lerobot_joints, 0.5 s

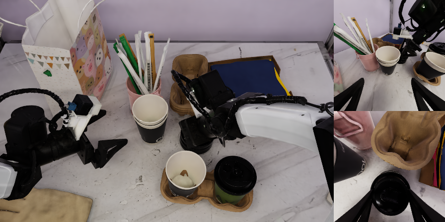R joints 31 99 57 -18 3 6, 345 -100 60, 46 22 -86, 42 -91 0, 71. L joints -16 81 19 41 36 12, 299 108 132, 56 -78 -27, -81 -58 2, 93. Camera -104 -30 722, 61 2 -79, 2 -100 -1
{"right_j1.pos": 30.9, "right_j2.pos": 98.5, "right_j3.pos": 56.9, "right_j4.pos": -18.3, "right_j5.pos": 2.9, "right_j6.pos": 6.0, "right_grip.pos": 76, "left_j1.pos": -16.2, "left_j2.pos": 80.6, "left_j3.pos": 19.2, "left_j4.pos": 40.8, "left_j5.pos": 36.1, "left_j6.pos": 11.8, "left_grip.pos": 99}

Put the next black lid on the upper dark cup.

{"right_j1.pos": 32.7, "right_j2.pos": 76.6, "right_j3.pos": 58.5, "right_j4.pos": -33.7, "right_j5.pos": 2.6, "right_j6.pos": 5.3, "right_grip.pos": 69, "left_j1.pos": -16.2, "left_j2.pos": 80.6, "left_j3.pos": 19.2, "left_j4.pos": 40.8, "left_j5.pos": 36.1, "left_j6.pos": 11.8, "left_grip.pos": 100}
